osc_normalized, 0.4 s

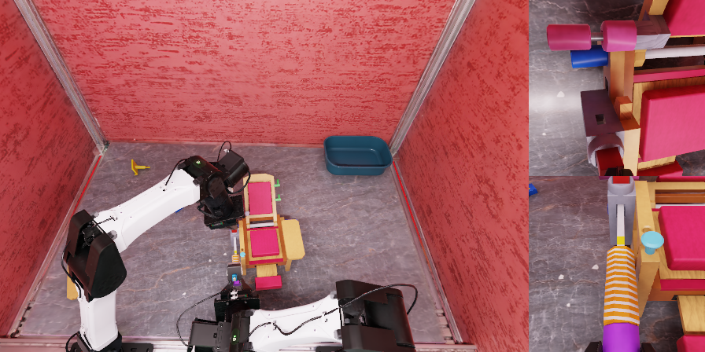R 155 -1 99, 86 9 -49, 11 -99 1, 20. L 296 14 147, 3 -25 -97, 13 -96 25, 0. Camera -117 -55 872, 63 -1 -78, 1 -100 2

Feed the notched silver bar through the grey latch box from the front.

[0.006, 0.001, -0.001, 0.000, 0.000, 0.000, 0.82, 0.000, 0.000, 0.000, 0.000, 0.000, 0.000, 1.00]
